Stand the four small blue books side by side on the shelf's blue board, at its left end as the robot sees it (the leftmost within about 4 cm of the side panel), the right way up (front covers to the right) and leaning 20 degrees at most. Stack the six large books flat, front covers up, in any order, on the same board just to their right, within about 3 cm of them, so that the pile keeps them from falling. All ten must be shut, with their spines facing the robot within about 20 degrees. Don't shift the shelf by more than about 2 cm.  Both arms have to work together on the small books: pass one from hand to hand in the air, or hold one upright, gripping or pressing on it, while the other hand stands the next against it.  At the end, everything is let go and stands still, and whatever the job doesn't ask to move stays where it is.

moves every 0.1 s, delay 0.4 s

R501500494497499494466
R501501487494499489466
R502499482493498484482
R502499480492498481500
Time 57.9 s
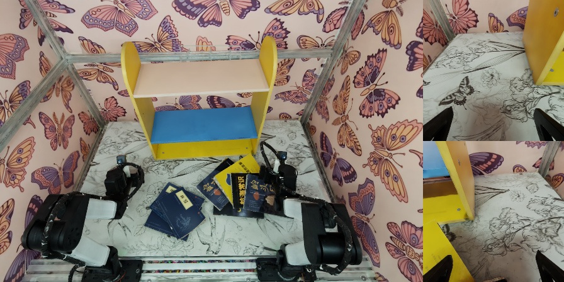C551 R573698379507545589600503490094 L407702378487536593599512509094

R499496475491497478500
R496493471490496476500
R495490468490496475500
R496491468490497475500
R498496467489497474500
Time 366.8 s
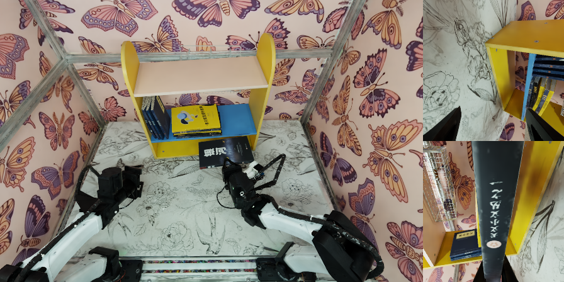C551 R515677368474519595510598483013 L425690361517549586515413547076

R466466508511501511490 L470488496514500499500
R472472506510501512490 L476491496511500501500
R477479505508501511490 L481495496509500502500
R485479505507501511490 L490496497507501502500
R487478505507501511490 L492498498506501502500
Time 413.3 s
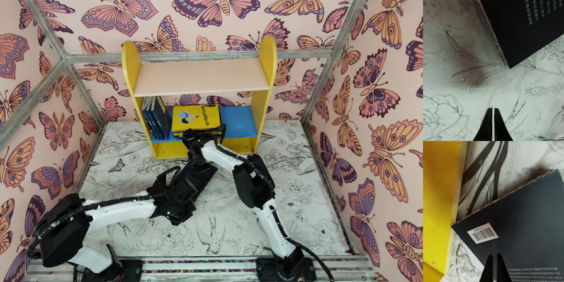C551 R487715382484595525541530414004 L477713331532592520584462539004

L484492524502529501500
L483493523502529501500
L483494522501529501500
R498499499500498500500 L482495522500529501500
R497499499500495500500 L481494521500529502500
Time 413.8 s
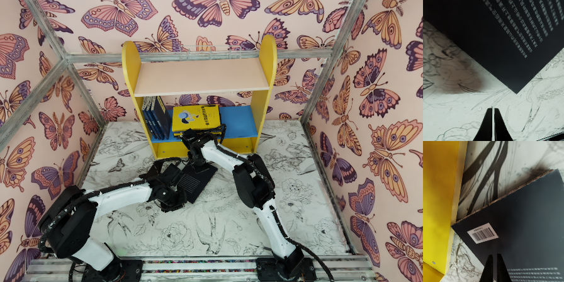C551 R487715382484595525541530414004 L468714342534593511593464513004

R509500494498494499500 L481494521500528502500
R521500490496493499500 L480494519499528502500
R531501484495493498500 L480494519498528501500
R538495484495494498500 L479495518498528501500
R536485487497494500500 L478495517497528501500
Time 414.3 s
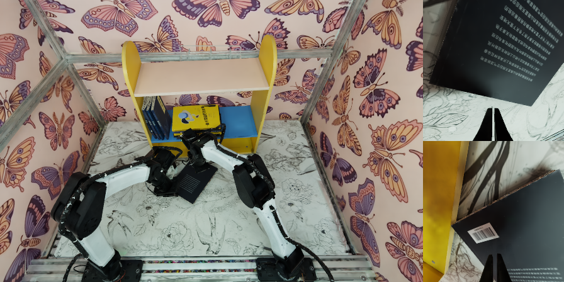C551 R487715382483595525543530415004 L460714354534594502593467484004

R533482487498493501500 L478494516497527502500
R532485486498495501500 L482494520497521501500
R529489487498497501500 L485494520497514501500
R522491490498499501500 L488495516497509501500
R512496493 L491501506497505501500
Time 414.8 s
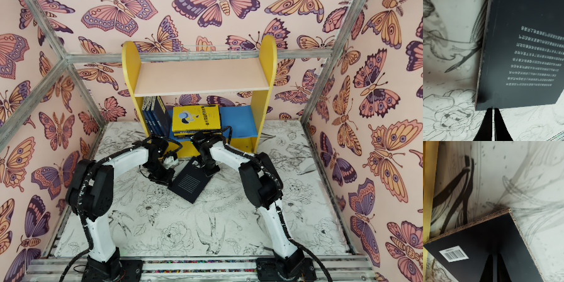C551 R501717378488598517550521416004 L452714366531595492584469456004

R505502494 L494507498497503501500
R502505494 L496510495497501501500
R501505495 L496512495497500501500
R500504496 L496514496
R501503496 L497510497
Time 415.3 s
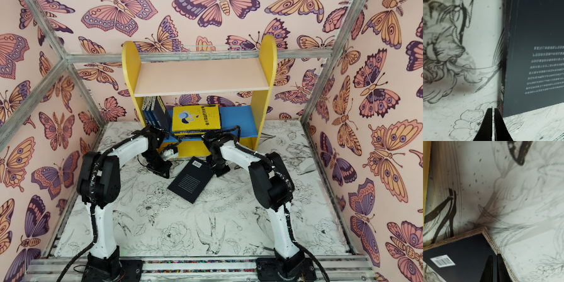C551 R509717376489598514551518416004 L449714374530595489578469446004

R501504495 L497509497
R502505494 L497509497
R503508493 L496510496497500501500
R503508492 L496510496497500501500
R503508492 L497508496497500501500
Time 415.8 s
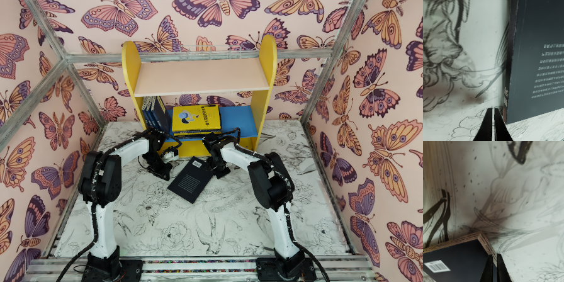C551 R509719376488598515551519416004 L449718373530595488578468446004

R503507492 L496505496497499501500
R503508492497500500500 L496503496
R503507492497500500500 L497503496
R503507492497500500500 L496503496
R503507492497500500500 L496503496
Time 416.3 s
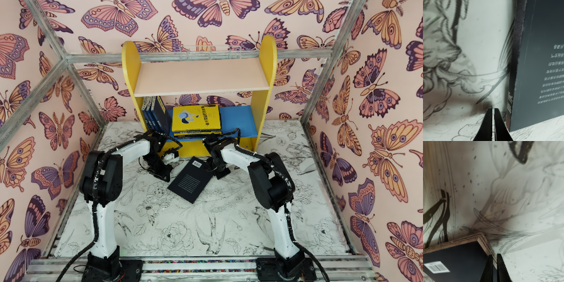C551 R509720376487598516551520416004 L449721373530595487578468446004

R503507492497500500500 L496502496
R503507493497500500500 L497501496
R503507493496500499500 L499500496
R503507493496500499500 L499500497
R503507493496499499500 L500500498
R503507493496499498500
R503507493497499498500
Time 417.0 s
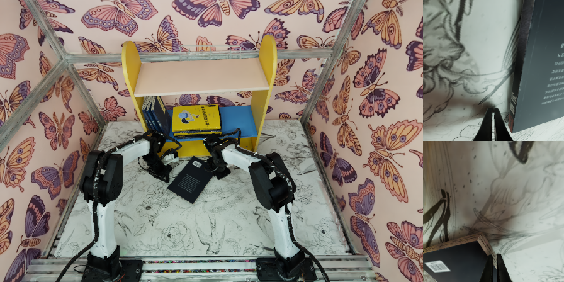C551 R509720376486598517550522416004 L448721372529595486578468447004

R503506493497500498500
R503506493497500498500
R503506494497500498500
R503506494497500498500
R503506495497500498500
R503506495
R503506495
R503506495
R503506495
R503506495
R503506495
R503506495
R503506495
R506505492 L501499500
R509505489 L502499500501501500500
R508506488497500498500 L504499499
R508506488496500498500 L505499498
R504506490495500497500 L506499499500499500500
R500506493495500497500 L507499499501498500500
